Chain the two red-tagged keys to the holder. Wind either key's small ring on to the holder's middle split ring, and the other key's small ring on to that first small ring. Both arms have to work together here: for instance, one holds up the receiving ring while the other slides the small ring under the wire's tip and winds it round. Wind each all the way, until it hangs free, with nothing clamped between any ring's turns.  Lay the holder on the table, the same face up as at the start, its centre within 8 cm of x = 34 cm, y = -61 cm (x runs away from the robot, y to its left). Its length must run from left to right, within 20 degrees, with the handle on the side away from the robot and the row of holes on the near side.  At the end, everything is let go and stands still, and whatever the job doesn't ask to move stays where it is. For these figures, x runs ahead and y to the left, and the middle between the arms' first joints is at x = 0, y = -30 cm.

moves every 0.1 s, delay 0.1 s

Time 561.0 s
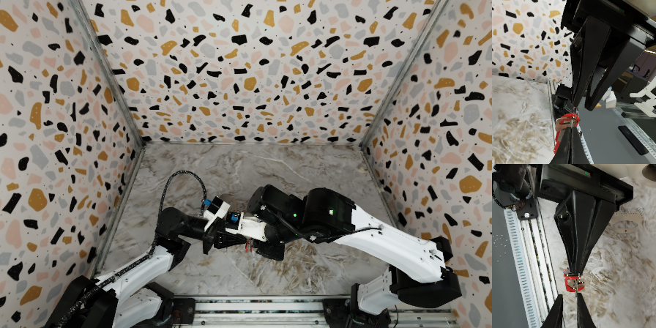C550 R506649308457589515520494598014 L502653311596494472471465411002

R501502502
hold
hold
hold
hold
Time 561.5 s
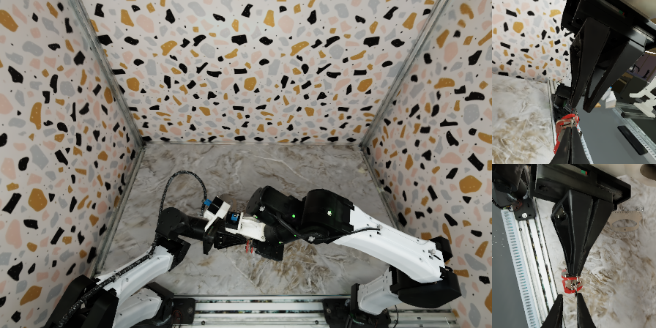C550 R506650309457589516522493597014 L502653311596494472471464411002

hold
R500497499
R500497499
R501495499
R502494499
R502493501
R503493503
R503494502
R502496501
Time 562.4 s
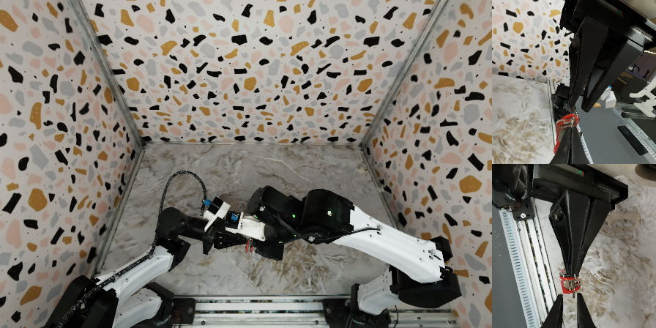C550 R506649309457589516522493597014 L502653311596494472471464411002

R502498501
R501499501
R501499501
R502499501
R502499501
R501499501
R501499501
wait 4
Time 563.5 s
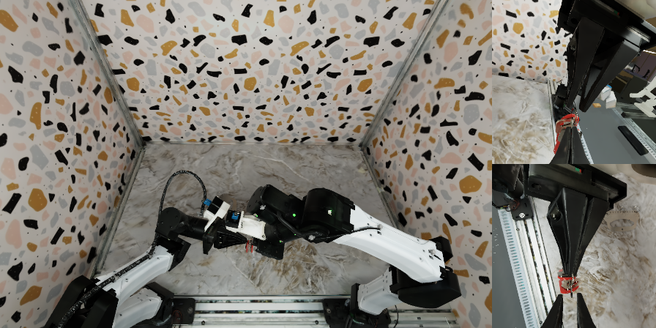C550 R506649310458589517522492597014 L502653311596494472471465411002

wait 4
R499501501
R499501502
R499502502
R498502502
R498502501
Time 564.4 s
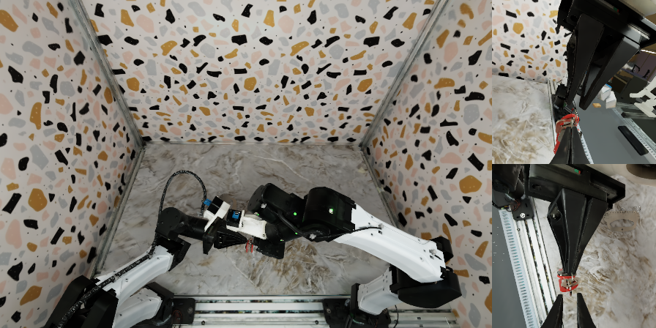C550 R506649310457589516522493597014 L502653311596494472471465411002

R498502501
R498502501
R497502501
R498502501
R498501501
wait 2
R498500500
R497501501
R497501501500500501493
